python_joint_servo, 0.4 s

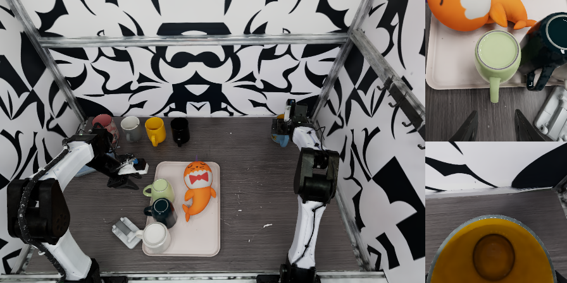R joints -8 132 105 -17 -4 -4, 611 -389 86, 72 -4 -69, -5 -100 0, 87. L joints -1 102 79 -67 34 93, 317 203 118, -4 -57 -82, -100 6 1, 44. Camera -118 -64 897, 62 -1 -78, -1 -100 0
right.servo_j([-0.147, 2.302, 1.830, -0.304, -0.071, -0.077])
right.gripper.move(0.087)
left.servo_j([-0.015, 1.787, 1.379, -1.178, 0.591, 1.622])
left.gripper.move(0.044)

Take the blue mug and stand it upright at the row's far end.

right.servo_j([-0.145, 2.300, 1.839, -0.324, -0.070, -0.076])
right.gripper.move(0.094)
left.servo_j([-0.025, 1.798, 1.341, -1.121, 0.592, 1.620])
